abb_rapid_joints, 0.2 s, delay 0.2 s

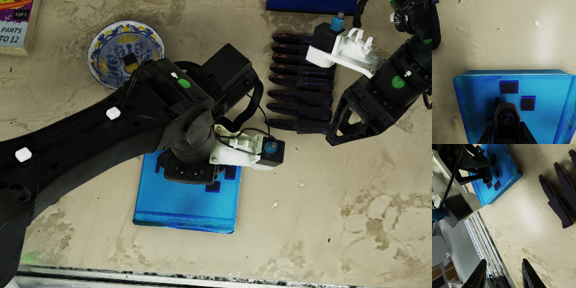R joints 15 104 83 -82 -38 -35, 255 -130 139, -34 56 -76, 59 -51 -63, 39. L joints -45 105 73 -55 2 52, 236 57 56, -1 -7 -100, -99 12 0, 26. Camera 3 2 860, 31 4 -95, 1 -100 -4
T_ROB_R: MoveAbsJ [15.3,104.5,83.2,-81.7,-38.0,-35.3], vmax, fine, tool0;
T_ROB_R: g_MoveTo 39.2;
T_ROB_L: MoveAbsJ [-45.0,104.5,73.3,-55.5,2.4,51.9], vmax, fine, tool0;
T_ROB_L: g_MoveTo 26.5;

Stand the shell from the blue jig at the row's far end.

T_ROB_R: g_MoveTo 38.2;
T_ROB_L: MoveAbsJ [-46.8,99.8,73.4,-56.5,0.5,52.9], vmax, fine, tool0;
T_ROB_L: g_MoveTo 0.0;
